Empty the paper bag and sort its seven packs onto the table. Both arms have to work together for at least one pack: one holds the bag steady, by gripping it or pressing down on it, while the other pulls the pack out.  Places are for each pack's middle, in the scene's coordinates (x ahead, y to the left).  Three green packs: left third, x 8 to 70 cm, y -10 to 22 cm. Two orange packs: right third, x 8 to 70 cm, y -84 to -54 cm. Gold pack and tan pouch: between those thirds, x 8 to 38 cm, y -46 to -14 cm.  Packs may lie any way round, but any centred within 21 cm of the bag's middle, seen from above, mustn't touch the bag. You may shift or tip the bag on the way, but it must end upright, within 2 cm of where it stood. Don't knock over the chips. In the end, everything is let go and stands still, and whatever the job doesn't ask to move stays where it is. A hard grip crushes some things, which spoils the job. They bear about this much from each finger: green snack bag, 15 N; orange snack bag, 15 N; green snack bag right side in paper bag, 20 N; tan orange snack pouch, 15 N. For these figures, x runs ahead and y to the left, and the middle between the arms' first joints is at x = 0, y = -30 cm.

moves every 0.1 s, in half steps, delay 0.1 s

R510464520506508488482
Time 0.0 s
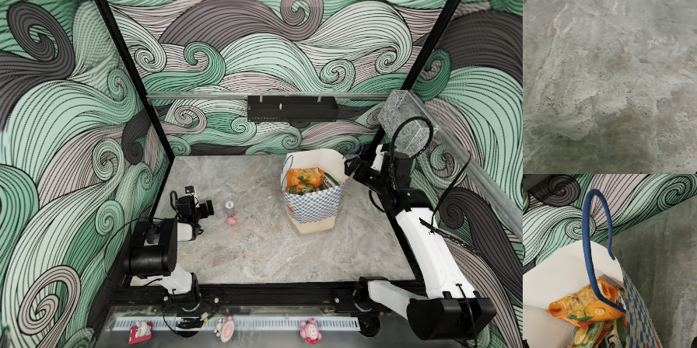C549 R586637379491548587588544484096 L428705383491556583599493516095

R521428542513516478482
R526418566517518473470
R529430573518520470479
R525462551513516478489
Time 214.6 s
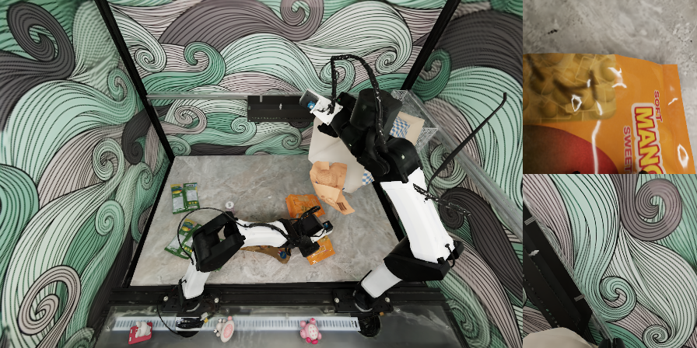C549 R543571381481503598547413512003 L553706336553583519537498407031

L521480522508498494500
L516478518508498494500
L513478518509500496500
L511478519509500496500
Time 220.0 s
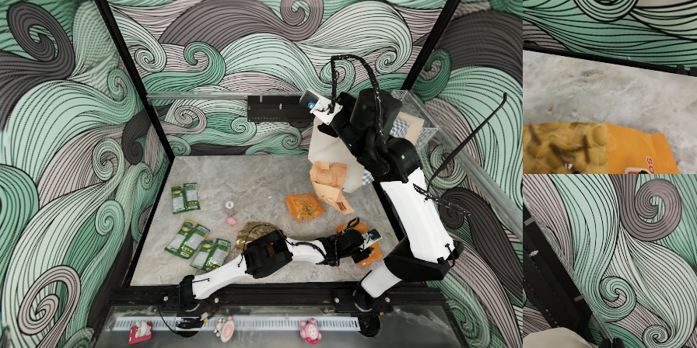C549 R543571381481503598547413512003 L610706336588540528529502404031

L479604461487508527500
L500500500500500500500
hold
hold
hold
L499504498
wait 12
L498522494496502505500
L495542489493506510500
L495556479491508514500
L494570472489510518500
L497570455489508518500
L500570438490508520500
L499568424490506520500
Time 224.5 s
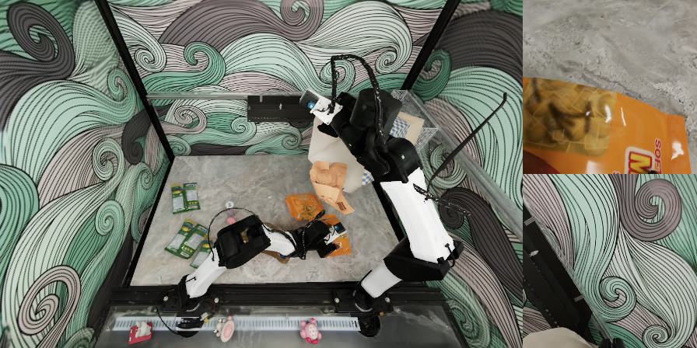C549 R543571381481503598547413512003 L575709341580554525532497405042

L451414548509496489508
L447418546507498490508
L435420553509496491500
L449420552510496490500
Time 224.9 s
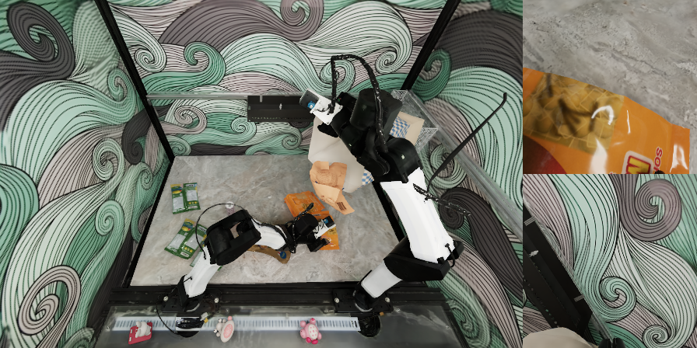C549 R543571381481503598547413512003 L565707346578557525533496406049

L447422553511494492508
L445426553510496493508
L433430554509496496500
L447430549510496493500
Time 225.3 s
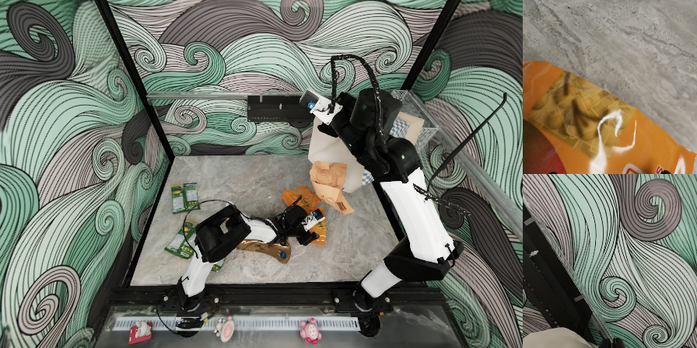C549 R543571381481503598547413512003 L555706353576560526536496407056

L447436549509498496500
L445444547508502501500
L439446552506502505500
L434450558503504510500
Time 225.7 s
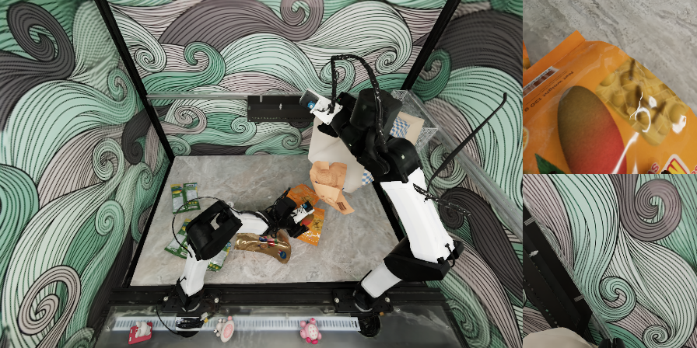C549 R543571381481503598547413512003 L545706360572564528539496408056

L441450555502506513500
L451452551502508513500
L472448536505508506500
L478454528505508504500
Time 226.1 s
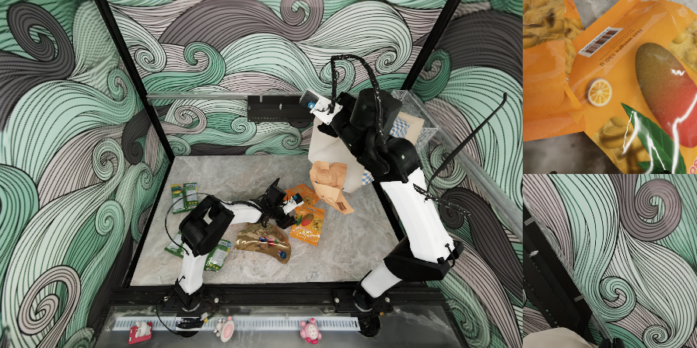C549 R543571381481503598547413512003 L534706369565572525540496409056

L482460526505508504500
L484458532505506504500
L486458535507506502500
L488464531506504501500
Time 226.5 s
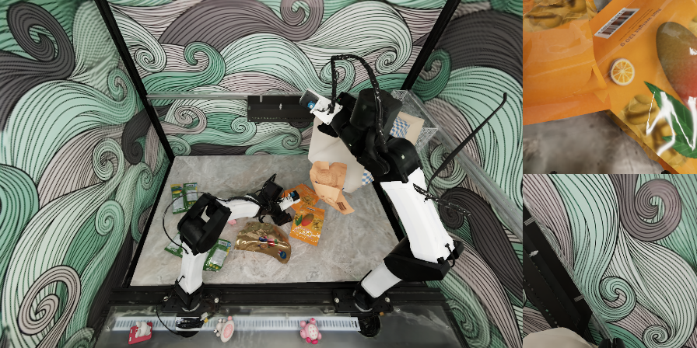C549 R543571381481503598547413512003 L529706371561576522538496408056

L490472524504504502500
L492474523
L493470525504504499500
L494468526506504498500
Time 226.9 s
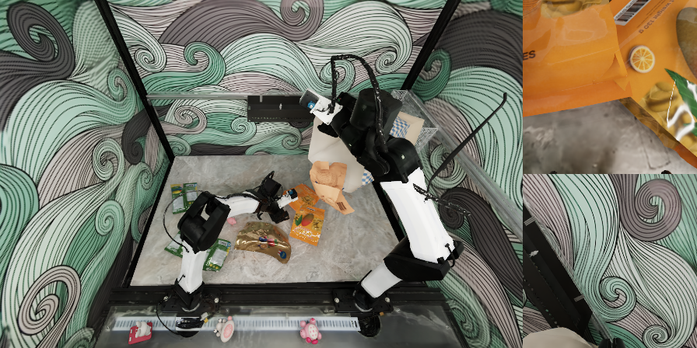C549 R543571381481503598547413512003 L527707373558579520538496408056

L499466526506504498500
L504464522508504497500
L506464518508504494500
L507464517508502494500
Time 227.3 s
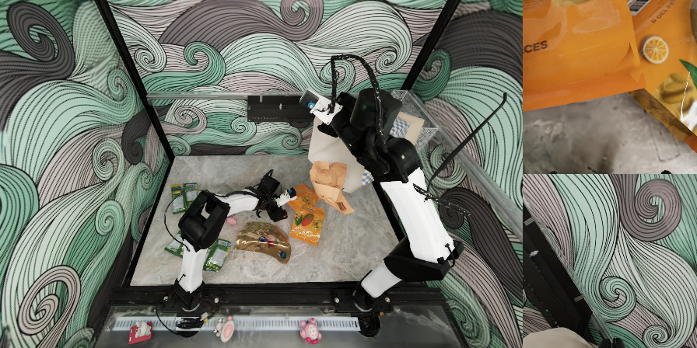C549 R543571381481503598547413512003 L525707374556581519537496407056

L509464519509502491500
L509462519509502491500
L509462519509502491500
L509464519510500493500
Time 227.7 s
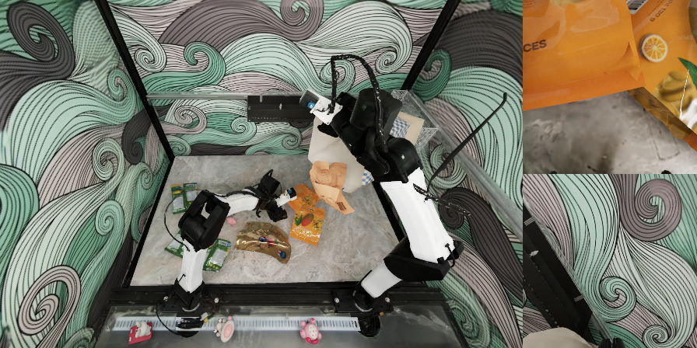C549 R543571381481503598547413512003 L525707375556581519537496407056

L508470511508500494500
L505476506505500496500
L505480504505500496500
L505480504
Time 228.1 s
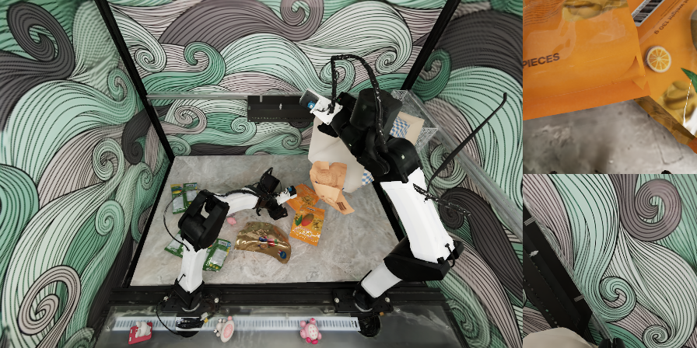C549 R543571381481503598547413512003 L525705376557580520537497407056

L502484503
L504484502
L504488502
L501492502
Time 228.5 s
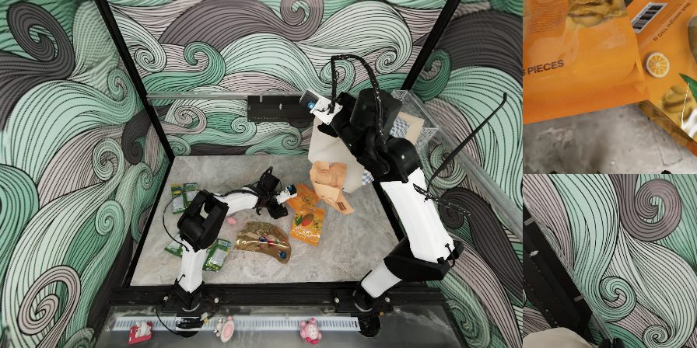C549 R543571381481503598547413512003 L526703376558579521537498407056

hold
hold
hold
L504510495500516503496
L505518486499530508500
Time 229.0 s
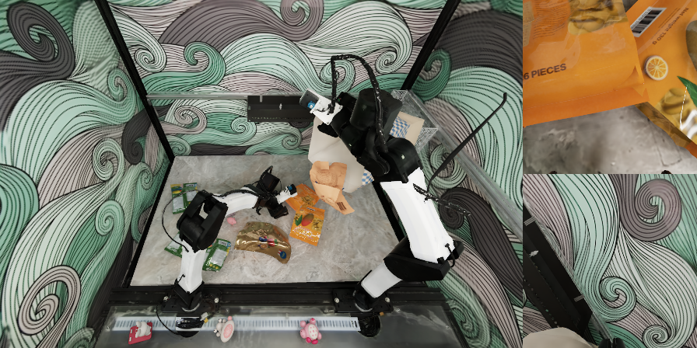C549 R543571381481503598547413512003 L526703376558578521536498407056

L506530481497542512493
L499554471491548519493
L493580463484550526493
L487592455482552530493
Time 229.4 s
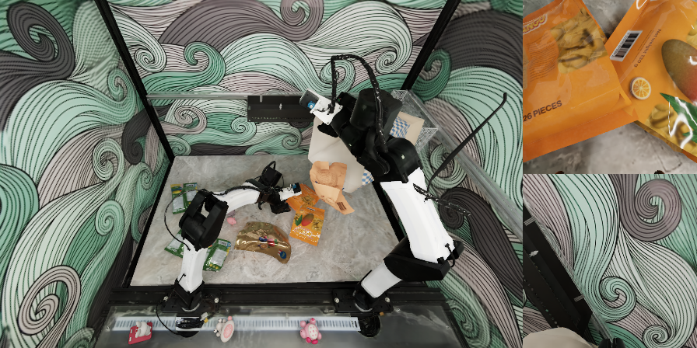C549 R543571381481503598547413512003 L529699377561578515519505402048

L490594453483554527493
L493594450485556523493
L499594448486556518495
L504594448485556516500
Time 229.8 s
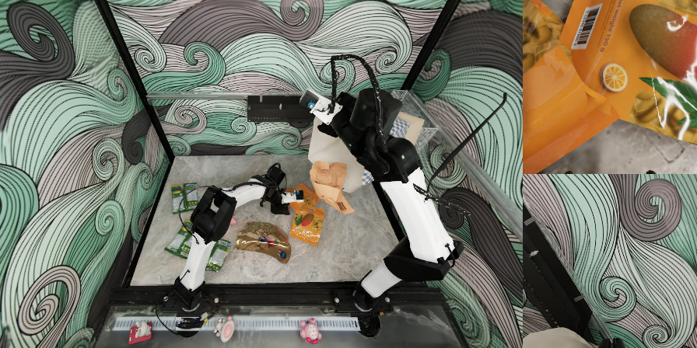C549 R543571381481503598547413512003 L531706376556583501494505400038

L522578442483542510500
L539564435482530506500
L551550428481520501500
L558544430480514500500
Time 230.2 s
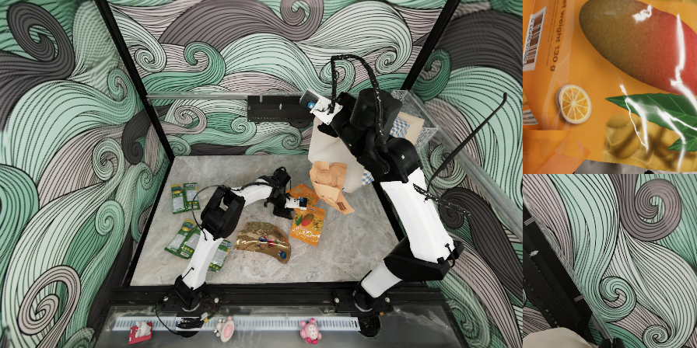C549 R543571381481503598547413512003 L536712372554583491475505403037

L564542436479508495500
L570544439480502493500
L574546439477496489500
L581546438477494485500
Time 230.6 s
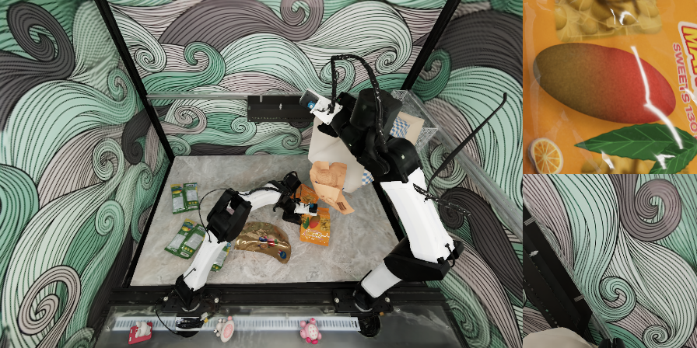C549 R543571381481503598547413512003 L547711365559580487470506405037

L564550446477494489500
L562554445477492489500
L560560444476492490500
L549562449477492492500
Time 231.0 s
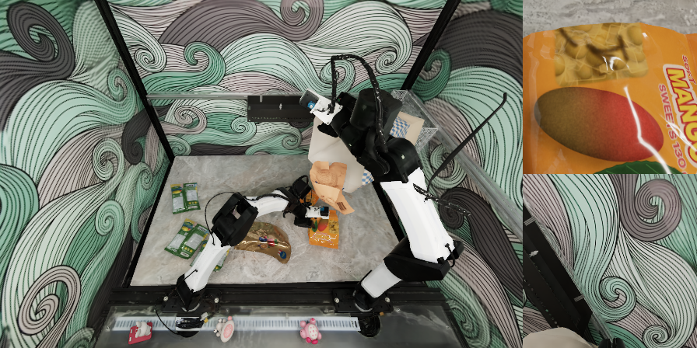C549 R543571381481503598547413512003 L560709360568572486473507404037

L555562447477492492500
L560560446480492493500
L550560453480492497500
L555560450482492496500
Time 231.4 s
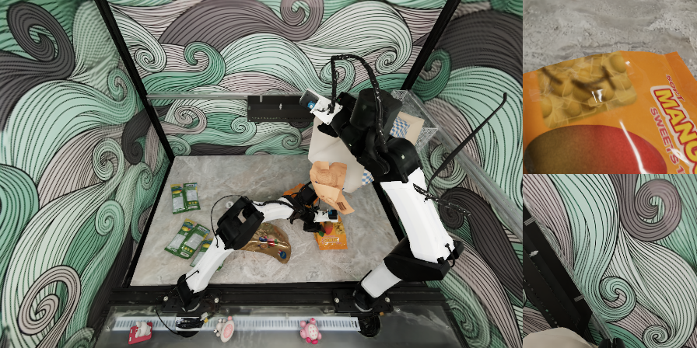C549 R543571381481503598547413512003 L570709354575565485477505403037

L559558449482490496500
L546558461486492498500
L550558463487490499500
L549556469489488498500
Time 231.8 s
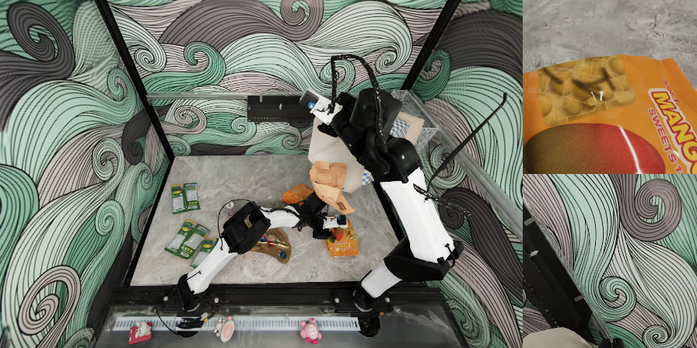C549 R543571381481503598547413512003 L579709348579559484478502402037

L550554473490488500500
L535556480492490503500
L530556483492490503500
L525556487494490505500
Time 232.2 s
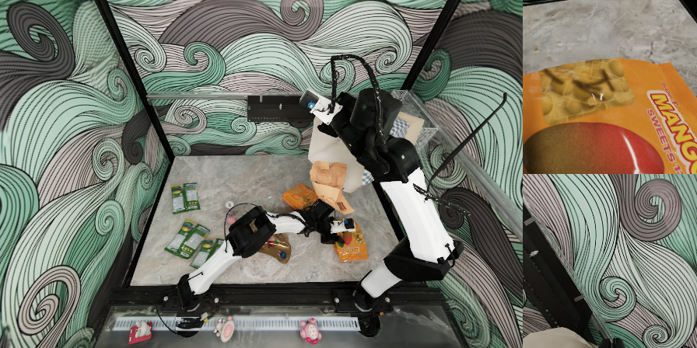C549 R543571381481503598547413512003 L587709344582555485481501402037

L523554488494490505500
L522554486494492505500
L518554487494492505500
L517554490496494505500
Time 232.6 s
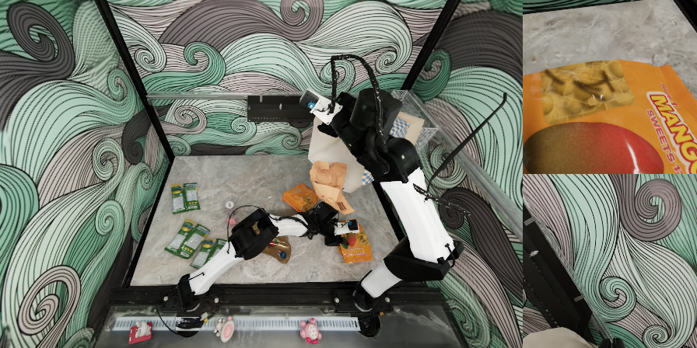C549 R543571381481503598547413512003 L591709342584553486483500401037

L517554490496494505500
L517554490496494505500
L515554489496494505500
L509556491496494508500
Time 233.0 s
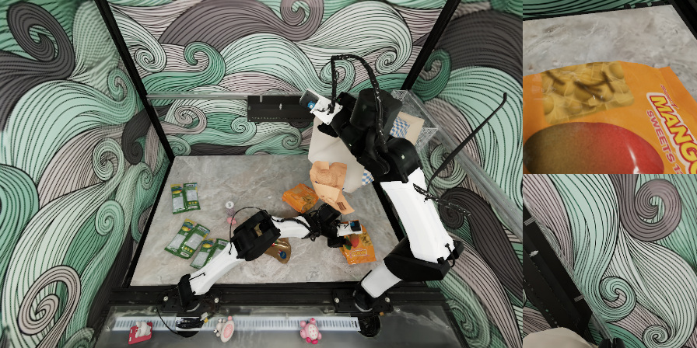C549 R543571381481503598547413512003 L593709341585551487484500401037

L504554495496494508500
L501556494496496508500
L499556496496496508500
L499556496498496507500
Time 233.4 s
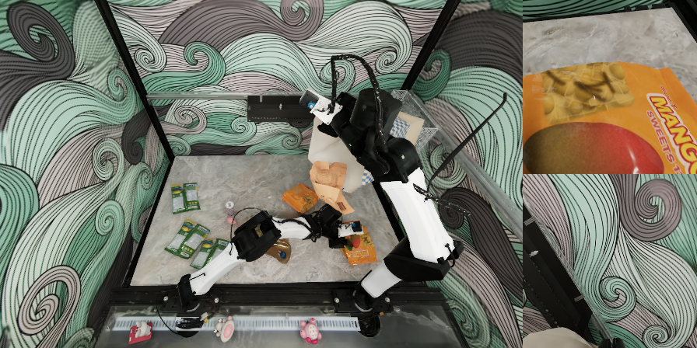C549 R543571381481503598547413512003 L594709341585551487485500401037

L498554497497496510500
L492552496495496511500
L488550497495496514500
L483548497495498514500
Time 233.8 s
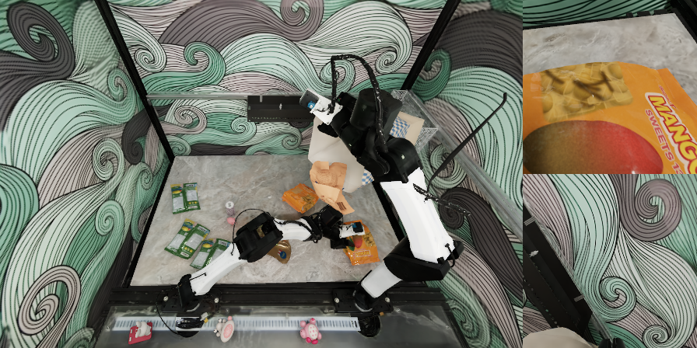C549 R543571381481503598547413512003 L596710341587549488486501401037

L483544497495498514500
L483540497497498512500
L483536497497498512500
L483536497497498512500
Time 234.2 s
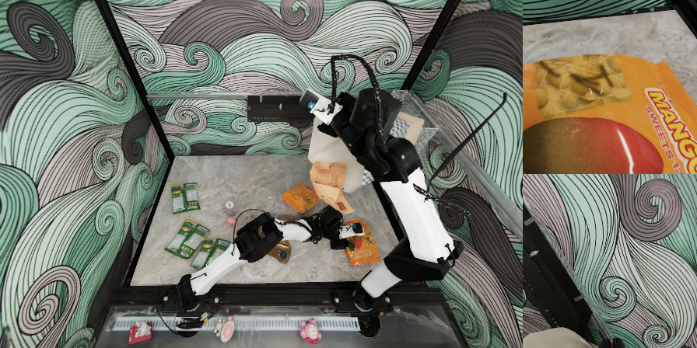C549 R543571381481503598547413512003 L596711340586549488486501401037

L483536497497500512500
L483534497495500511500
L501534484496496508500
L519532471495492506500
L535530460495490504500
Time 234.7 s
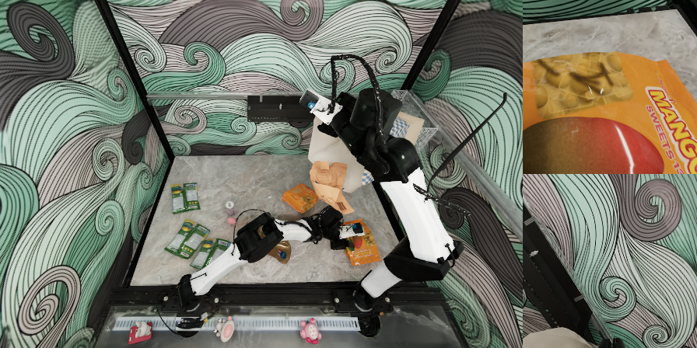C549 R543571381481503598547413512003 L597711340586549489487501401037

L545530450494490502500
L536516454493490500500
L523500461493492500500
L508478474492492499500
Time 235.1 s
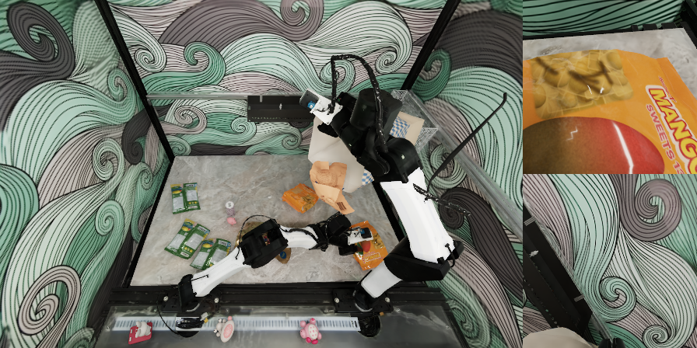C549 R543571381481503598547413512003 L604711336589546495494502400037

L503458483492494496500
L493436488493492490500
L485416489497488485500
L459412495498484487500
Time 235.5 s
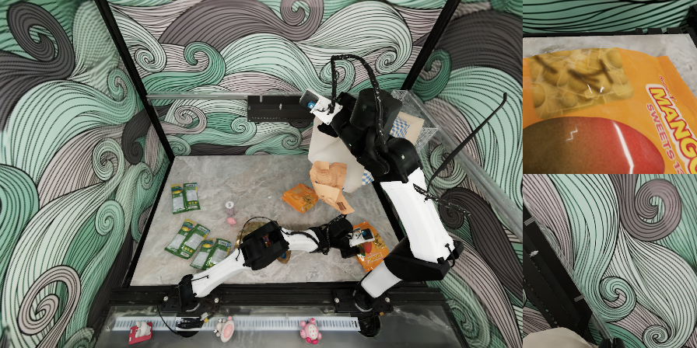C549 R543571381481503598547413512003 L604711335589546500500499400037

L442406502501482484500
L441396514503484480500
L450384524507484475500
L463384527508488474500
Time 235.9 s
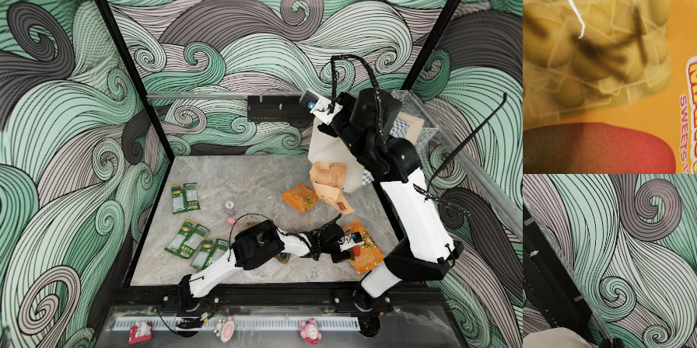C549 R543571381481503598547413512003 L593714332585552505508496400037

L483386527510490473500
L487388529510492473500
L493382528510494470500
L493376525510494470500
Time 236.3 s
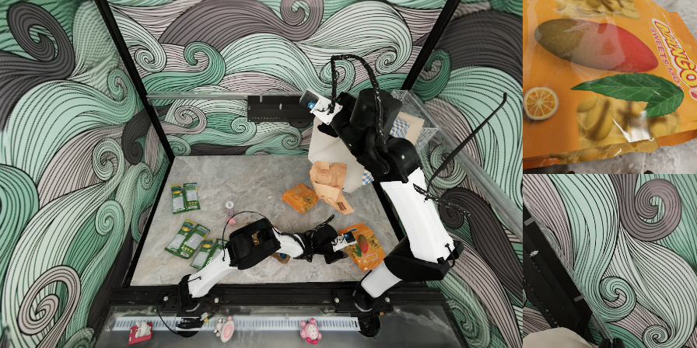C549 R543571381481503598547413512003 L586716333583554509513496401037

L500368524511496467500
L505366524512496466500
L504370522512496466500
L501374522512496469500
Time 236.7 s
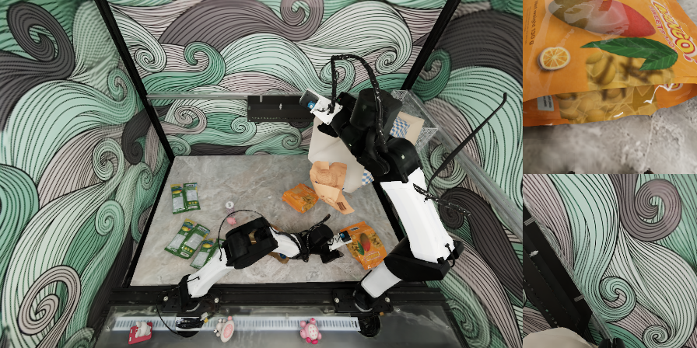C549 R543571381481503598547413512003 L582715334583555511516496401037

L501376522512496469500
L509376523512498469500
L515376521511500467500
L520378520511500467500
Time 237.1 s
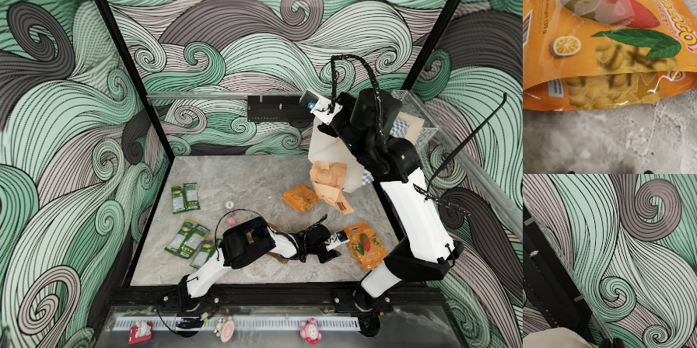C549 R543571381481503598547413512003 L580715334583555513518497402037

L519380519512500469500
L519380516510502470500
L519382516510502470500
L518388514509502471500
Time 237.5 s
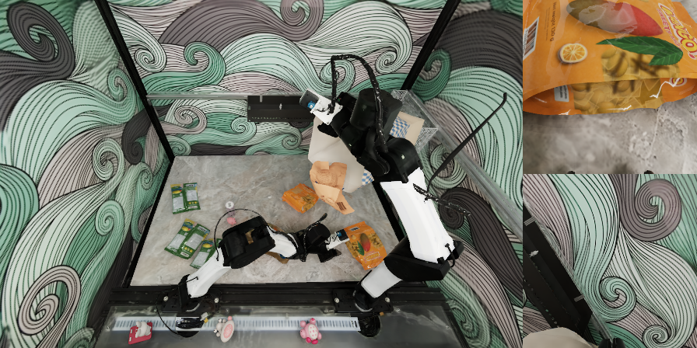C549 R543571381481503598547413512003 L580712335584553514518497402037

L516410508508502477500
L510444500505504484500
L505480494502504493500
L501504494
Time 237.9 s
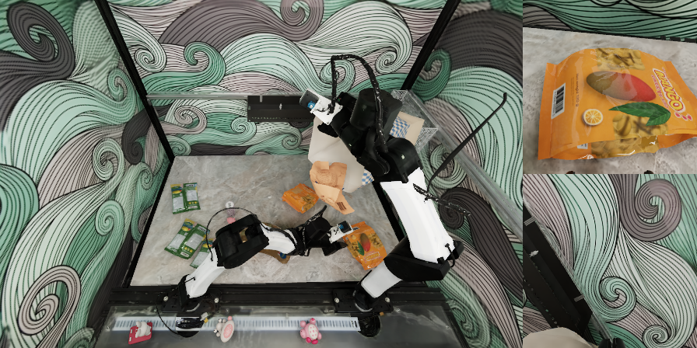C549 R543571381481503598547413512003 L582699338590541516518499402037

L496512495
L498510497
L499510498
L499506498
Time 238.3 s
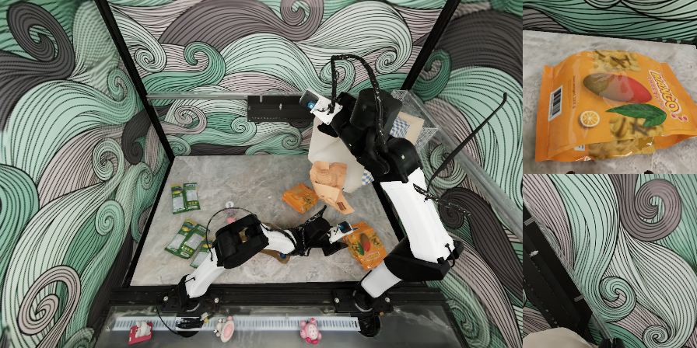C549 R543571381481503598547413512003 L582699337590541515517499402037

L500506500
L500506500
L500506500
L500506500
L500506500
L500506500
L500506500
L498506501
L498506501
L500506500
L471502508498494504500
L443500520498490504500
L422496525499488506500
L415472540500484500500
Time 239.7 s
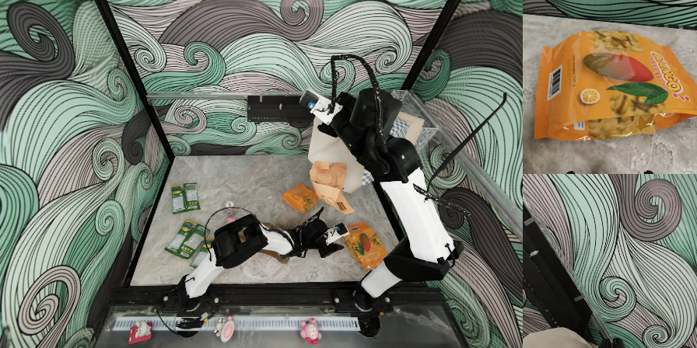C549 R543571381481503598547413512003 L577703337588546516519498402037

L423452547504484495500
L426452544505484494500
L428460547503488498500
L429468549501492502500
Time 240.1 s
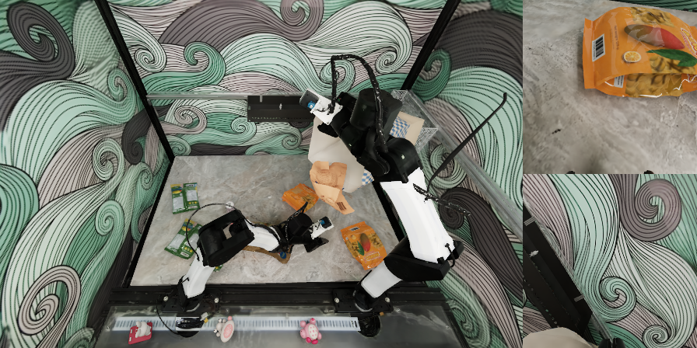C549 R543571381481503598547413512003 L563701343585548522526498404037

L431470551501494504500
L428478547499498508507
L427486543497500510507
L429494539495500511505
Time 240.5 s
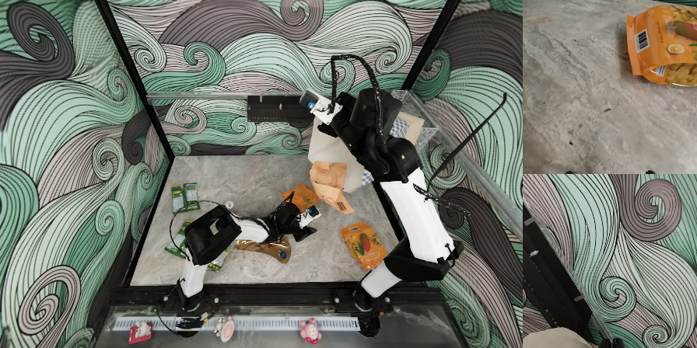C549 R543571381481503598547413512003 L552697353582550527532499405041

L427498539495500514505
L427498539495502514500
L430496536494502512500
L435496543494504512500
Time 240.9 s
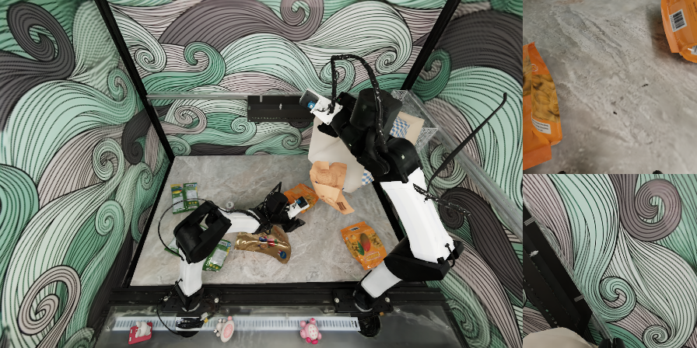C549 R543571381481503598547413512003 L541697362578556529535499406047

L441496548495504514500
L452490550495506511500
L460492557497510512500
L462506560493512515500
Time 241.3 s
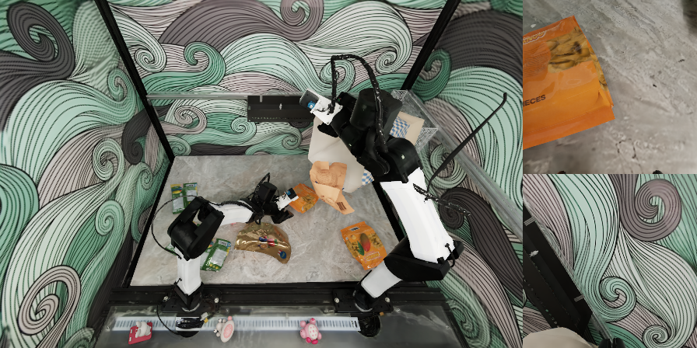C549 R543571381481503598547413512003 L530697372574561529537499407047

L470520547490512517500
L469538545487514519500
L473542537484514519500
L476538538487514517500
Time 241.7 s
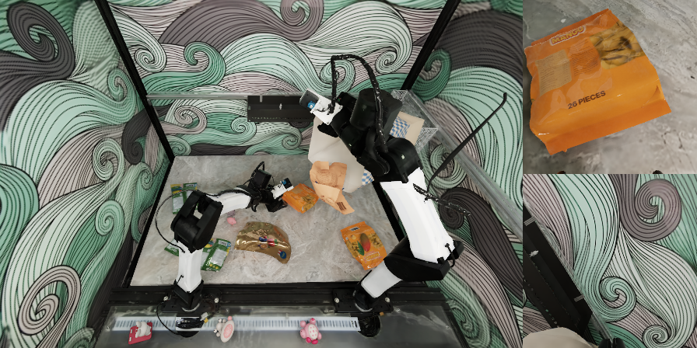C549 R543571381481503598547413512003 L525697383570566526534501406047

L481530521488510511500
L482526513488510511500
L488524511489510508500
L490520517490508507500
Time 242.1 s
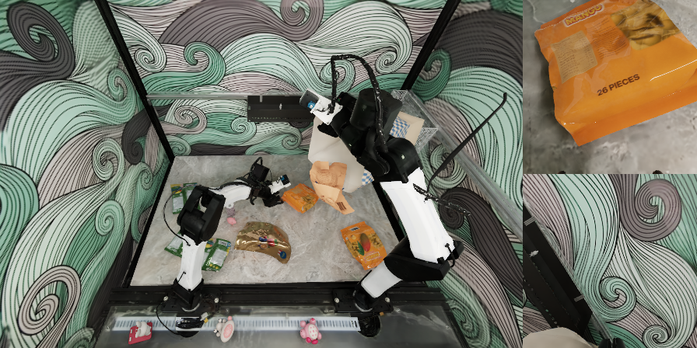C549 R543571381481503598547413512003 L522700389567571522531501405047

L487520517490506507500
L488520511489506505500
L491520509489506505500
L492520506491506504500
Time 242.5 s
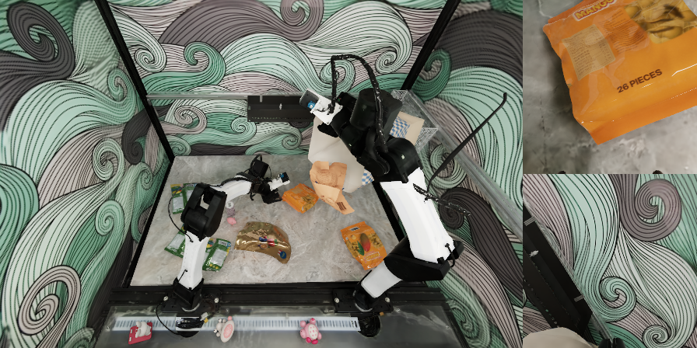C549 R543571381481503598547413512003 L521701393565573520529501404047

L492520506491504504500
L492518506491504504500
L495516504491504501500
L497514500491502501500
